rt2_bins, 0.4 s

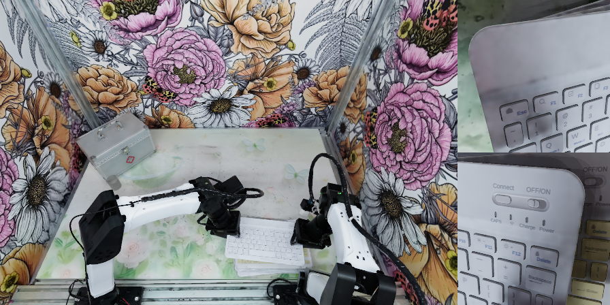R 138 -290 95, -3 33 -95, -10 -94 -32, 40. L 167 -76 96, -15 -32 -94, -17 -92 34, 41. Camera -147 -66 877, 65 0 -76, -1 -100 0

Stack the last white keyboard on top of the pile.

0 125 106 126 130 130 132 147 114 108 126 129 128 137 145
